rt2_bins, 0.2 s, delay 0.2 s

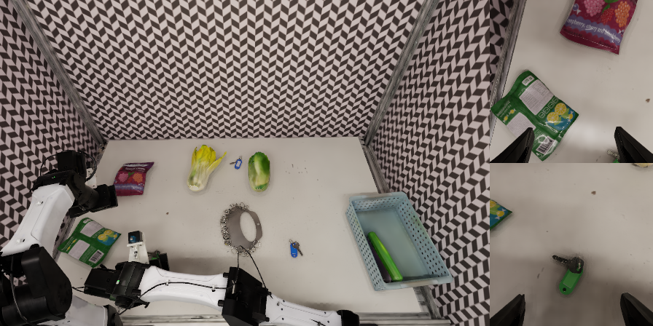R 192 241 63, 67 12 -73, 20 -98 3, 89. L 339 398 143, 34 11 -93, 31 -95 0, 82. Camera -109 -48 883, 64 0 -77, -1 -100 -1

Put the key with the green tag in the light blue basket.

0 128 127 127 128 128 128 7 128 128 128 128 128 128 31
